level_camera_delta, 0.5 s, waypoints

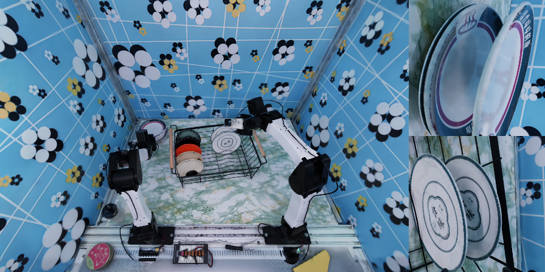R 161 651 589, -40 77 49, 5 -51 86, 37. L -334 806 645, -11 54 83, -8 -84 53, 4. Camera 882, -1 77 64, 100 1 0

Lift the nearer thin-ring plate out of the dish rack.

R508517496494502495501 L499495504502500500496
